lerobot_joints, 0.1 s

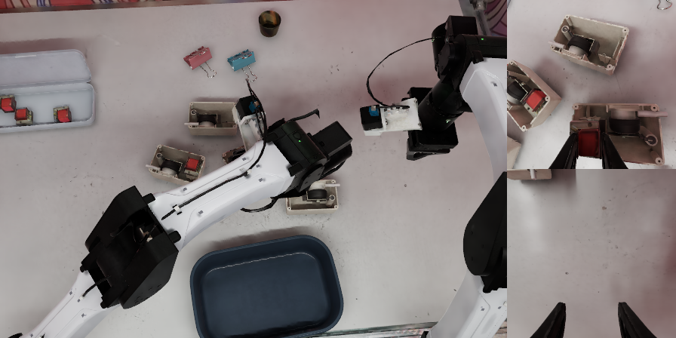R joints -2 116 99 -74 -5 -94, 383 -305 102, -1 9 -100, 100 3 -1, 49. L joints -54 141 125 -77 -37 -74, 353 -13 68, 46 40 -80, 40 -89 -21, 20. Camera 10 -15 878, 38 -2 -93, 1 -100 2
{"right_j1.pos": -2.0, "right_j2.pos": 116.0, "right_j3.pos": 98.7, "right_j4.pos": -73.9, "right_j5.pos": -5.2, "right_j6.pos": -94.4, "right_grip.pos": 53, "left_j1.pos": -54.4, "left_j2.pos": 140.9, "left_j3.pos": 124.7, "left_j4.pos": -76.9, "left_j5.pos": -37.3, "left_j6.pos": -74.4, "left_grip.pos": 22}

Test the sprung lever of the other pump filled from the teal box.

{"right_j1.pos": -2.0, "right_j2.pos": 116.0, "right_j3.pos": 98.7, "right_j4.pos": -73.9, "right_j5.pos": -5.2, "right_j6.pos": -94.4, "right_grip.pos": 54, "left_j1.pos": -54.4, "left_j2.pos": 140.4, "left_j3.pos": 122.7, "left_j4.pos": -74.3, "left_j5.pos": -37.3, "left_j6.pos": -74.0, "left_grip.pos": 14}
